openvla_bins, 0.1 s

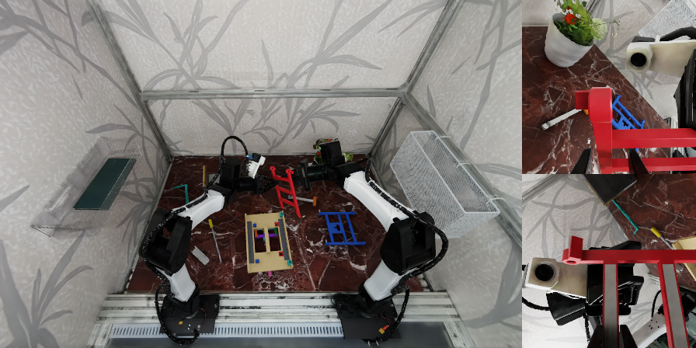R 89 15 784, -91 15 39, 25 94 23, 12. L 46 32 839, 92 -6 40, 40 12 -91, 27. Camera 888, -1 -64 -77

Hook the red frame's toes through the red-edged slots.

128 128 128 128 128 128 1 128 128 128 128 128 128 75
